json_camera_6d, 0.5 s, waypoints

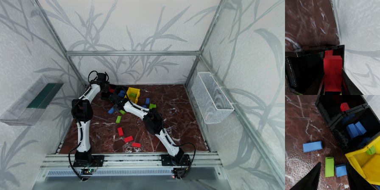R -208 91 945, -28 9 95, 69 -67 27, 55. L -348 -74 1046, -8 3 100, 22 -97 4, 31. Camera 881, 0 -63 -77
{"right": {"position": [-0.208, 0.091, 0.945], "rotation": [-0.666, -0.735, -0.130, 0.690, -0.673, 0.268], "gripper": 0.055}, "left": {"position": [-0.348, -0.074, 1.046], "rotation": [-0.971, -0.226, -0.074, 0.224, -0.974, 0.043], "gripper": 0.031}}

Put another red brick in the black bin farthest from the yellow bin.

{"right": {"position": [-0.207, 0.096, 0.950], "rotation": [-0.684, -0.720, -0.115, 0.678, -0.686, 0.264], "gripper": 0.055}, "left": {"position": [-0.345, -0.083, 1.043], "rotation": [-0.973, -0.219, -0.073, 0.218, -0.976, 0.017], "gripper": 0.009}}
